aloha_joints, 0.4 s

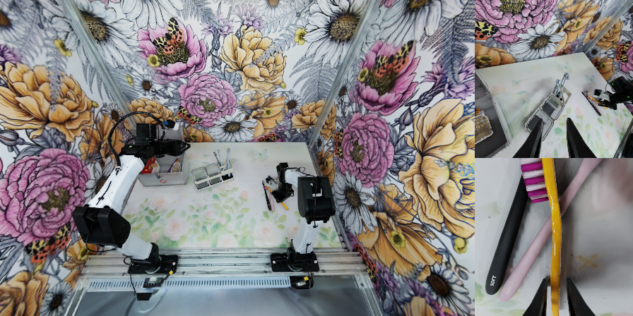R joints 2 106 61 -46 0 -33, 302 -292 13, -2 0 -100, 57 -82 -1, 24. L joints -4 89 89 -38 34 -1, 421 177 319, 61 -61 -51, -49 -79 36, 29. Camera -149 -51 902, 65 -1 -76, -1 -100 0
[-0.076, 1.562, 1.554, -0.664, 0.588, -0.012, 0.31, 0.043, 1.844, 1.062, -0.804, -0.006, -0.573, 0.26]

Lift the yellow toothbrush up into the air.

[-0.085, 1.517, 1.570, -0.642, 0.633, -0.062, 0.33, 0.043, 1.844, 1.062, -0.804, -0.006, -0.573, 0.26]
